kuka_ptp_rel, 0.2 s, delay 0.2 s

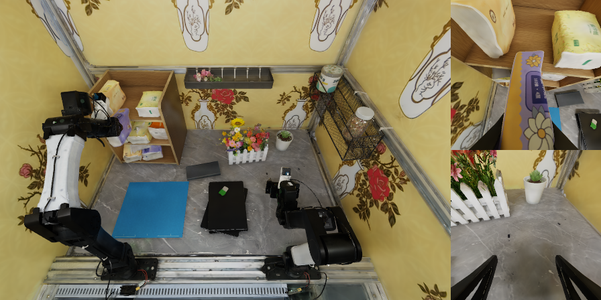R joints 5 82 13 42 11 5, 344 -311 70, 89 -12 -44, -13 -99 1, 89. L joints 9 94 114 -65 6 4, 414 359 356, 71 1 -71, 5 -100 4, 35. Camera -136 -64 882, 64 1 -77, 0 -100 -1

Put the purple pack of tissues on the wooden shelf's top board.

L: PTP_REL {A1 -0.04, A2 -0.11, A3 -0.20, A4 0.10, A5 -0.04, A6 0.03}
L: GRIP(29.2)
